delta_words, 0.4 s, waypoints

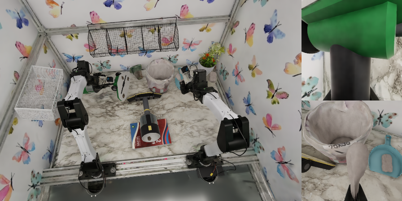R 171 761 617, -39 58 72, 88 1 47, 6. L -301 808 667, 50 74 45, 3 50 -86, 36. Camera 970, -2 84 55, 100 2 0

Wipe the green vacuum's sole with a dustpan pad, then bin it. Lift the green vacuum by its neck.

R left 99 up 53 near 77 tipaway 3 ccw 24 tipleft 4 close 6 L right 69 up 76 near 31 tipaway 6 cw 15 tipright 18 close 36
